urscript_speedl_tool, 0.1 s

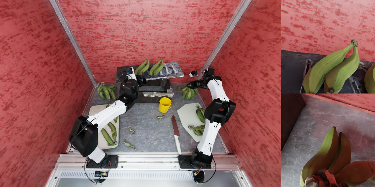R 449 627 611, -30 77 56, 93 9 37, 26. L -26 439 527, 8 -4 100, 95 -30 -9, 90. Camera 797, 1 77 63, 100 -1 0

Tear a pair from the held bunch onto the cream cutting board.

speedl(in_tool([0.001, -0.006, -0.001, 0.02, 0.01, 0.00]), a=5) # right
rq_move(211) # right
speedl(in_tool([0.000, 0.000, 0.000, 0.00, 0.00, 0.00]), a=5) # left
rq_move(0) # left
